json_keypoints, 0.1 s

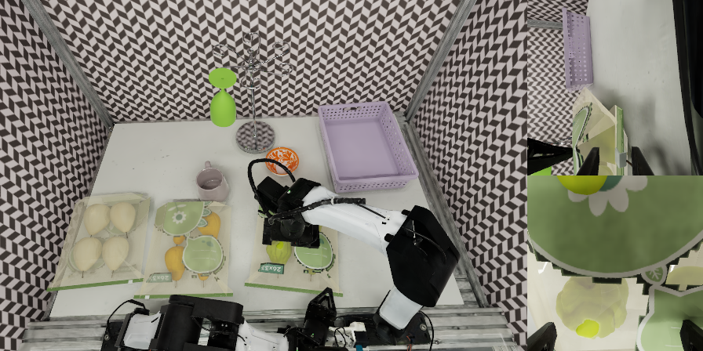R 208 -73 83, 0 3 -100, -10 -99 -3, 94. L 77 -164 41, 84 -44 -31, -32 5 -94, 26. Camera -88 -14 861, 55 0 -83, -2 -100 -2
{"right": {"points": [208.3, -76.6, 203.4, 213.8, -16.5, 85.0, 202.0, -130.0, 81.9]}, "left": {"points": [-23.9, -111.0, 78.5, 69.6, -162.9, 19.4, 84.6, -165.0, 62.9]}}

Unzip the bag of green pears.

{"right": {"points": [204.1, -81.8, 179.2, 203.2, -30.6, 56.6, 190.4, -144.0, 62.5]}, "left": {"points": [-24.0, -112.9, 74.6, 69.8, -165.9, 18.4, 82.6, -167.7, 54.6]}}
